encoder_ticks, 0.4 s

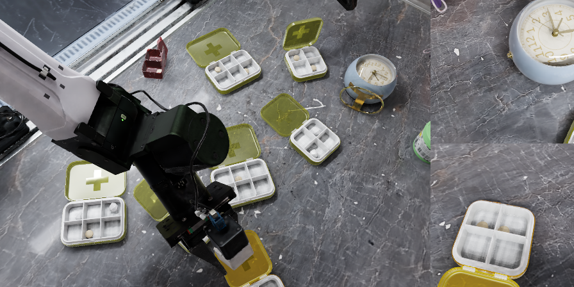R joints 30 109 53 14 30 26, 438 -146 65, 81 -11 -58, -16 -99 -2, 26. L joints 6 66 32 -16 1 11, 310 329 105, 65 3 -76, -6 -99 -9, 4. Camera 484 -221 569, -31 34 -89, 74 67 0
2393,3288,2652,2203,2392,2349,26,2114,2799,2417,1864,2061,2169,4

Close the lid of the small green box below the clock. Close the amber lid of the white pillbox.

2457,3437,2900,1977,2497,2540,26,2099,2810,2496,1684,2061,2243,4
